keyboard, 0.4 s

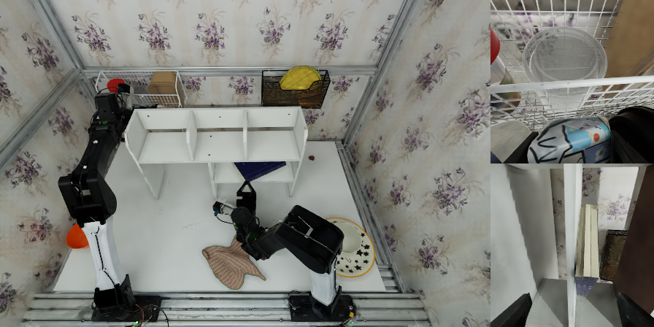R 5 738 496, 4 10 99, -1 -100 10, 80. L -425 590 790, 13 37 92, 99 -5 -12, 63. Camera 864, 0 76 65, 100 0 0

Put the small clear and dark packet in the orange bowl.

R> x1 L> d1 x1
